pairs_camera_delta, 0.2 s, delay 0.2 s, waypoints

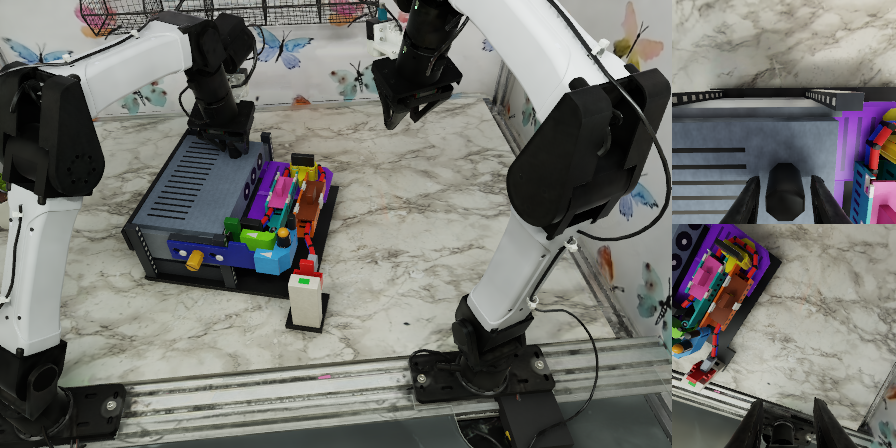R 94 -151 686, -10 50 86, 90 -32 29, 39. L -187 -142 882, 5 48 88, 99 11 -12, 39. Camera 685, -1 -69 -72

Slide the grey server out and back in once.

R: position x=+0 y=+0 z=+1 rotation rx=-0.3 ry=+0.2 rz=-0.1 grip=+1 | L: position x=+1 y=+0 z=-1 rotation rx=-0.2 ry=+0.6 rz=+0.6 grip=-39
